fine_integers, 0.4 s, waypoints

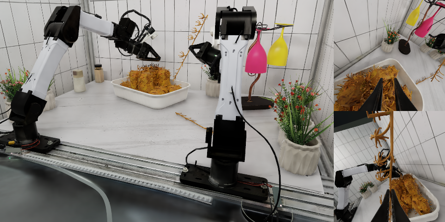R 463 -104 251, 40 89 20, 83 -27 -49, 3. L 554 82 188, 39 -80 -45, -80 -54 28, 20. Camera -503 -342 385, 87 31 -37, 34 -94 -1
46252,-10365,25136,-14111,-4550,-12192,327,55389,8244,18796,20342,-8702,10249,2015

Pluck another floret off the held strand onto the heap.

46247,-10358,25116,-14117,-4561,-12188,0,57317,10795,18322,20797,-8396,10683,4188
